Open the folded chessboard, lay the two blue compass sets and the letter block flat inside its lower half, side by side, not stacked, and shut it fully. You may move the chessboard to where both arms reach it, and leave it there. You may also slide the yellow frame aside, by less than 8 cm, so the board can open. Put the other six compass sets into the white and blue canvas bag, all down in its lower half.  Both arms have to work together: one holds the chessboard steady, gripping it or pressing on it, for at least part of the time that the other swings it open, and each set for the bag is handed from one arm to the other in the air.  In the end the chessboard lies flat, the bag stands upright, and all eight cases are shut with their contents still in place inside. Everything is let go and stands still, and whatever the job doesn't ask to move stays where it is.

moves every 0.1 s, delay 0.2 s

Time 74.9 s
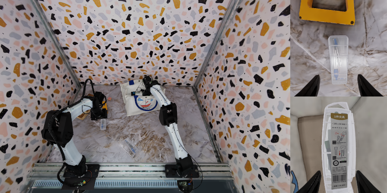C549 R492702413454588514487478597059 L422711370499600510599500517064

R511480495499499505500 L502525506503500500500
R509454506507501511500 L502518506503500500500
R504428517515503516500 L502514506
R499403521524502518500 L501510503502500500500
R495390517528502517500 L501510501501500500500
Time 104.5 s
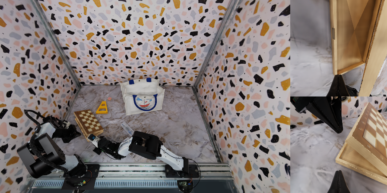C549 R411712329414533539542500591000 L392708339536588533564452560000

R486512513499502497500 L508508514500501500500
R491525514499502495500 L508505511
R497536513498502493500 L506502509
R499538512498502492500 L505501508500499500500
R499534508498501493500 L504501506
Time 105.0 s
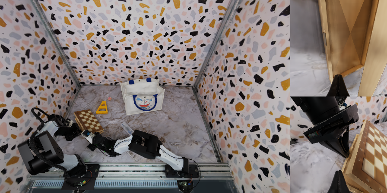C549 R404704333413528541543501590000 L395709343537588531566452558000

R500529506499501494500 L503500505
R502527506499501495500 L501500504
R503528506499501495500 L500500504
R503529505499501495500 L500501504
R503529505499501495500 L500501504
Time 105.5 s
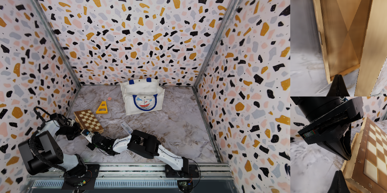C549 R403705333414529541543501590000 L396709344537588531565452558000

R503529505499501495500 L500500504
R504526505499501495500 L499501503
R503516504499501497500
R501503500
R499496497
